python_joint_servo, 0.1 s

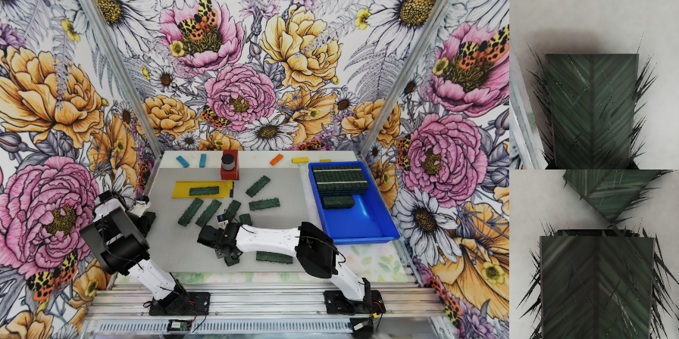R joints 73 131 106 -53 16 52, 189 147 38, 33 11 -94, 31 -95 -1, 39. L joints 43 102 65 -46 9 50, 267 509 38, 19 -4 -98, -16 -99 1, 38. Camera -134 51 885, 65 -1 -76, -1 -100 0
right.servo_j([1.268, 2.279, 1.847, -0.917, 0.280, 0.916])
right.gripper.move(0.039)
left.servo_j([0.745, 1.788, 1.138, -0.799, 0.155, 0.875])
left.gripper.move(0.038)

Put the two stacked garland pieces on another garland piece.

right.servo_j([1.265, 2.261, 1.888, -0.973, 0.279, 0.912])
right.gripper.move(0.027)
left.servo_j([0.741, 1.754, 1.177, -0.862, 0.145, 0.865])
left.gripper.move(0.027)
